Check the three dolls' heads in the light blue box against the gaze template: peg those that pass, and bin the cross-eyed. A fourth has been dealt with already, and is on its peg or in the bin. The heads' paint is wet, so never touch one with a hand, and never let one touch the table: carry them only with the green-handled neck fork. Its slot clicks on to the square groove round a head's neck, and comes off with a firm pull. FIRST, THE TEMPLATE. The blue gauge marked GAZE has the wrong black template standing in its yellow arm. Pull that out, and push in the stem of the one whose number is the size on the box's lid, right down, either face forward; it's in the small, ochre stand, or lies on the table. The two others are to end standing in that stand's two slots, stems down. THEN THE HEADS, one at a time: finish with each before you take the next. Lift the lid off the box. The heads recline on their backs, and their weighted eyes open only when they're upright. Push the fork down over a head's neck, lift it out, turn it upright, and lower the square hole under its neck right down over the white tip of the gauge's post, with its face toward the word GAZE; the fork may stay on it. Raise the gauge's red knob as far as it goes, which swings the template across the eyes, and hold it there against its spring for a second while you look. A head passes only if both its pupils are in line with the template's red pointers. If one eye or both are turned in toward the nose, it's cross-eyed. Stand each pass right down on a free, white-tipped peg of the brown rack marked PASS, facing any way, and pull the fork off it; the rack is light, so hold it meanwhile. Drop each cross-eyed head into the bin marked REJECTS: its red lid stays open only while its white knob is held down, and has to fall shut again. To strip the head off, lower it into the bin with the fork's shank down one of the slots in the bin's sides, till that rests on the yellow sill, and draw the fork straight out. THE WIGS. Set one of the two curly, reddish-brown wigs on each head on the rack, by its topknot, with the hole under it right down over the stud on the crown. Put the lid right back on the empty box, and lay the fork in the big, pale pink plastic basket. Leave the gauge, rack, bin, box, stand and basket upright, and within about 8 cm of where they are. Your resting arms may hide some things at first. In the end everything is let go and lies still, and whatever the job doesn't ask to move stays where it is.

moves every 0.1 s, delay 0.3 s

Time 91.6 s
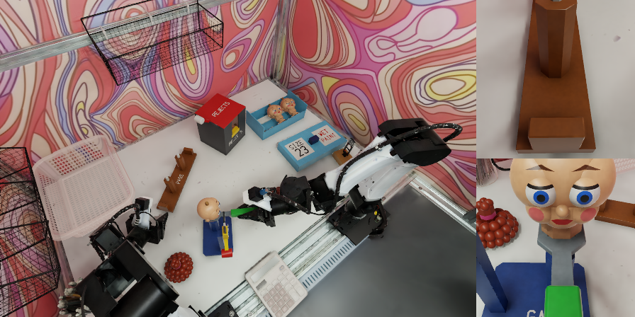C554 R499674321407536493492499600020 L433691330522545586597500476058

hold
hold
R499501499
R499503500500500499490
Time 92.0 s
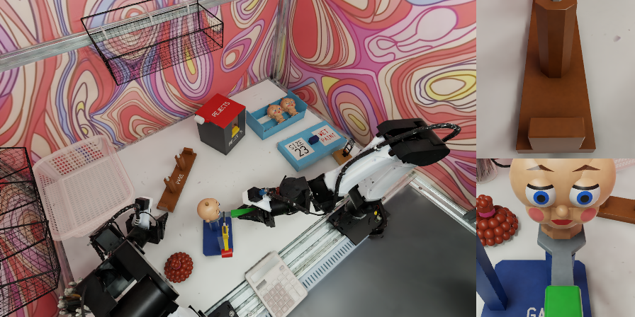C554 R499674321407536493492500600020 L433691330522545586597500476058

R499507500
R499509500500500498490
R500508500
R501507500
R501504500501500498537
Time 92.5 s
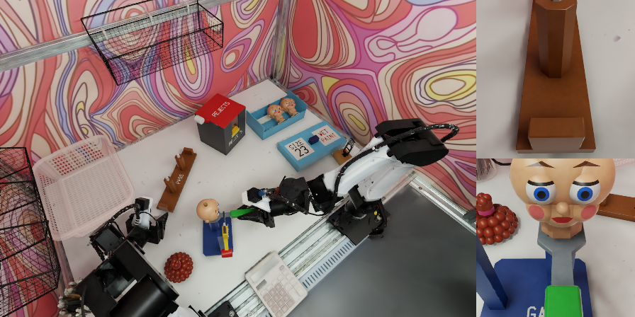C554 R498676321407536493492500600020 L433691330522545586597500476058

R501504500501500498537
R501504500501499498528
R501504500
R502505500
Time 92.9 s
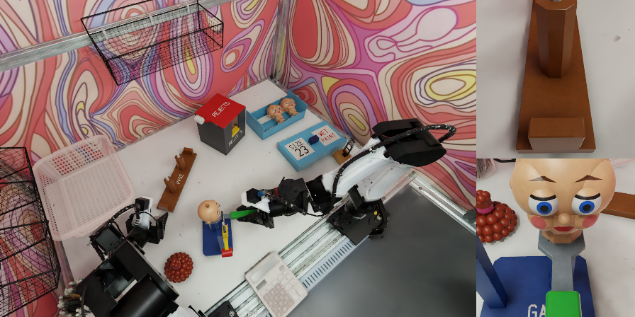C554 R498676321407537493492500600041 L433691330522545586597500476058

R502505501
R502500501497502498500
R503495501493503498500
R505481498479507504500
R506467495466511512500
R509470487453514516500
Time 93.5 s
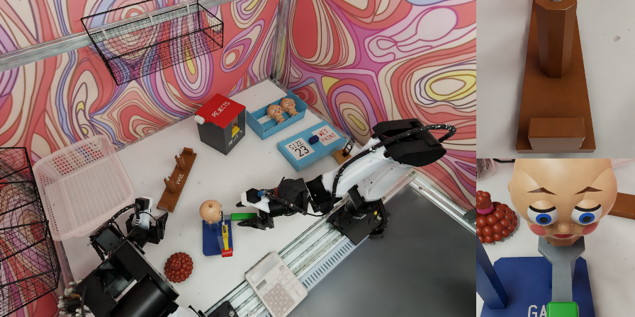C554 R498677321408538493493502600055 L433691330522545586597500476058

R512481481445516518500
R511498477444516513500
R507505475446516510500
R501504473451515507500
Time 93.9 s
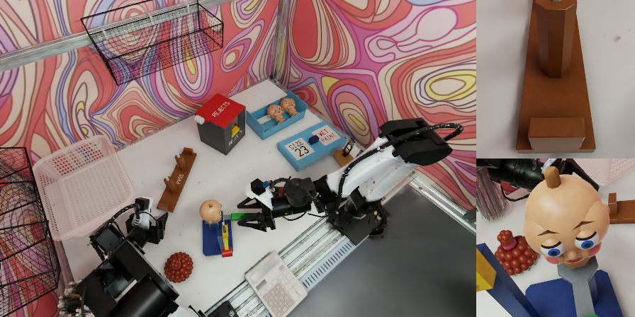C554 R500669316403524490499537593055 L433691330522545586597500476058

R498501471456514506500
R494497473466511505500
R489493474474508505500
R491494483485505503500
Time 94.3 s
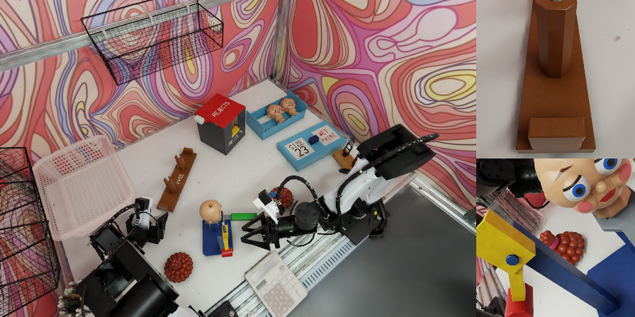C554 R502675302402518490507574567055 L433691330522545586597500476058

R495498490494503502500
R499500498
R500502502
R501502503
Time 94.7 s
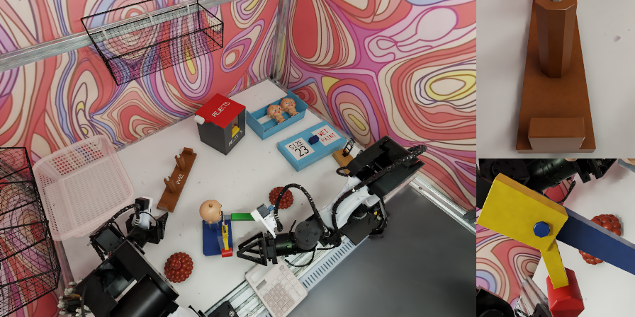C554 R498673294401513490506586551055 L433691330522545586597500476058

R501502503
R501502503
R501502503
R501502502
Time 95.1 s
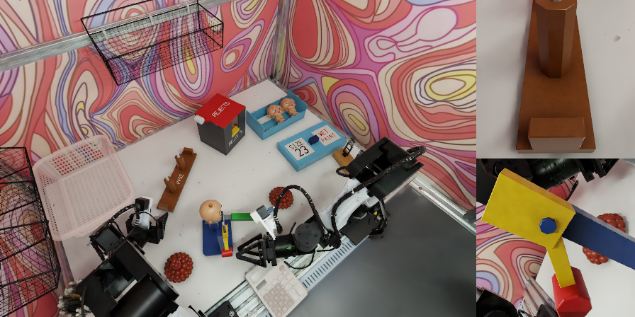C554 R498673293401512490506586551055 L433691330522545586597500476058

R501501502
R501502501
hold
hold
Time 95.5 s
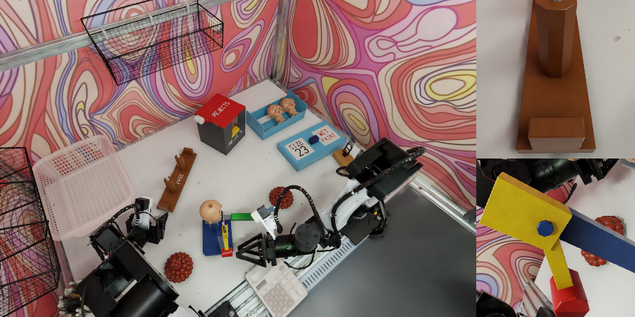C554 R498673293401512492506586551055 L433691330522545586597500476058

hold
hold
R496502497500497499500
R491502495501495500500
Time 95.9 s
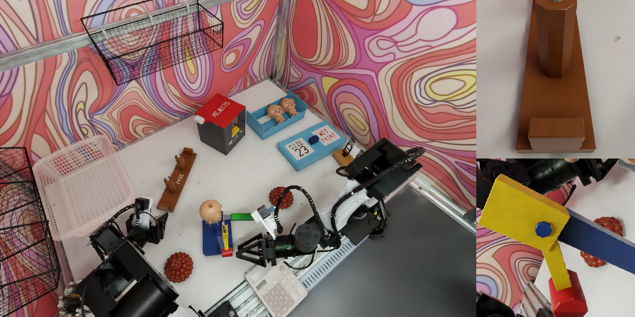C554 R498673294401512492507586551055 L433691330522545586597500476058

R482506495500495499500
R473506495498495498500
R475500496490499497500
R483495495482501494500
R493489493472503492500
R498483493465504491500
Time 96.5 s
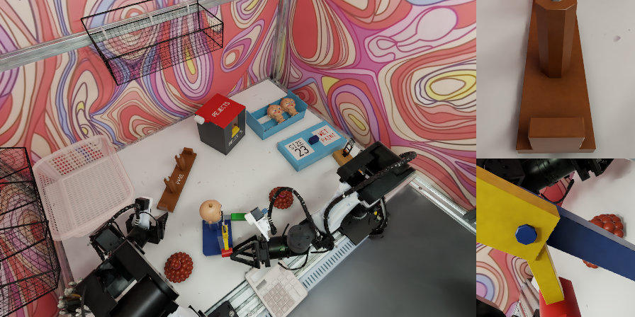C554 R492675293401513490507587548055 L433691330522545586597500476058

R500471494467503494500
R500464494471502496500
R500463497478501497500
R499458500481500499500
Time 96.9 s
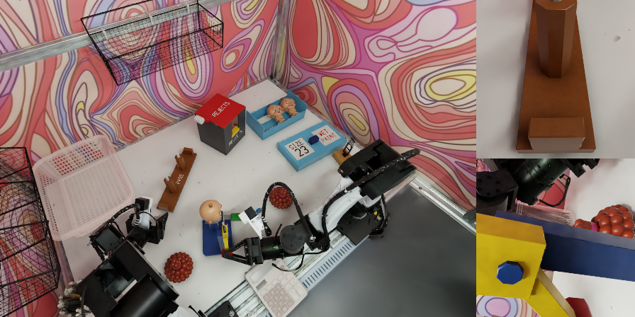C554 R490672292402516491514596526055 L433691330522545586597500476058

R498455504483500502500
R497456507485500504500
R497463509489501504500
R496468510492501504500
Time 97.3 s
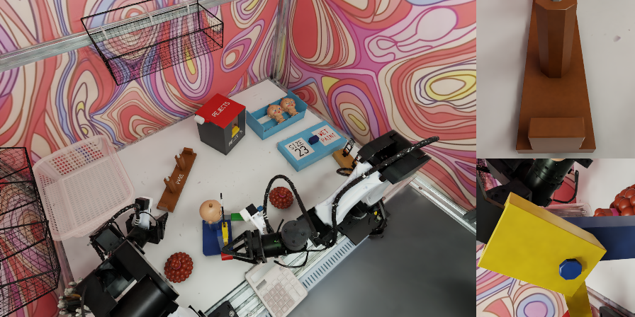C554 R491664291402518489518598504055 L433691330522545586597500476058

R496472507495500505500
R497475505497500505500
R497477503498500505500
R497477502498500505500
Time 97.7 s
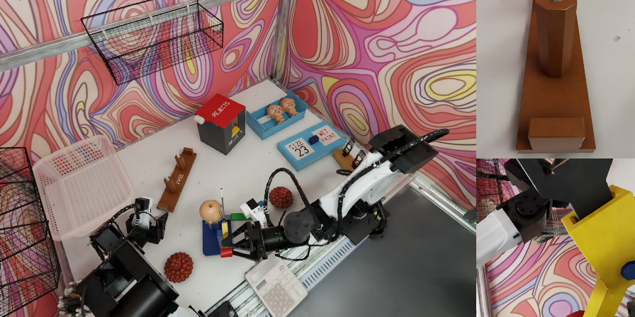C554 R490657293402516489516598495055 L433691330522545586597500476058

R497477502498500505500
R497477502498500505500
R497477502498500505500
R498479502498500504500
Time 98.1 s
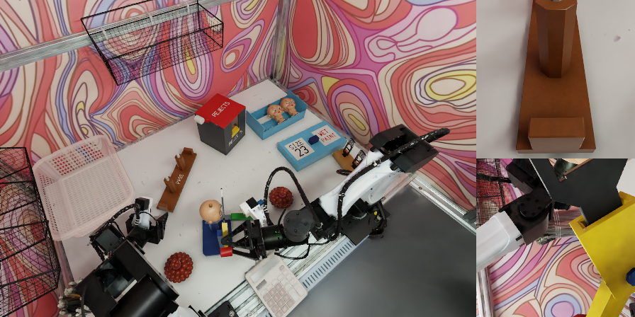C554 R490657293402516489516598494055 L433691330522545586597500476058

R499485501499499503500
R499491500
R499495500
hold
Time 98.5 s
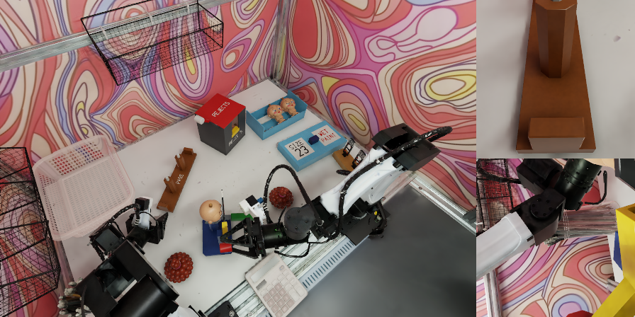C554 R490653293402513489514599493055 L433691330522545586597500476058

hold
hold
hold
hold
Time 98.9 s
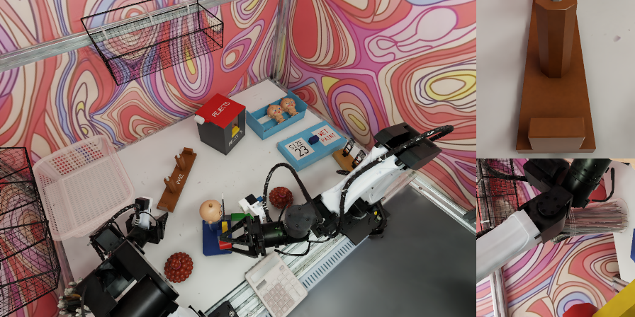C554 R490652293401512488513599492055 L433691330522545586597500476058

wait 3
R500498501500501502500
R499496501500501503500
R499499497502502505500
R499502494503502507500
R500511492505501507500
R502519492507501507500
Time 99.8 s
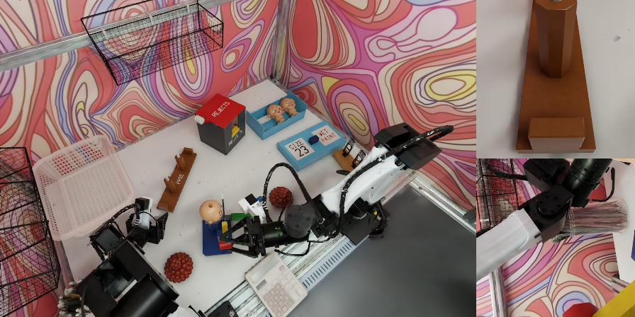C554 R490651293402512488513599494055 L433691330522545586597500476058

R508531495510501504500
R512541499513500501500
R518548504517500498500
R523549507519500495500
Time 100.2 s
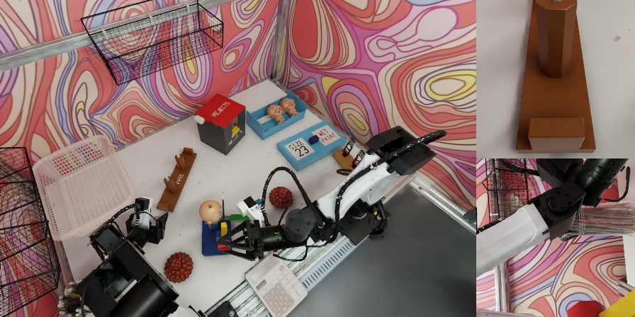C554 R488652291401504488505600497055 L433691330522545586597500476058

R530545510524498494500
R535541510529496492500
R536533517539494493500
R535520521546491495500
